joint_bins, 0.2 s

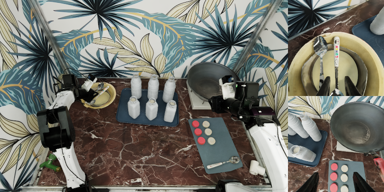R joints 2 68 75 -48 -5 -4, 343 -280 287, 73 11 -67, 14 -99 0, 58. L joints 13 118 90 -25 34 37, 523 339 110, 61 -42 -67, -57 -82 0, 26. Camera -97 51 884, 61 -1 -79, 0 -100 1

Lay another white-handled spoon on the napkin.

128 128 128 128 128 128 163 126 135 131 133 127 126 74
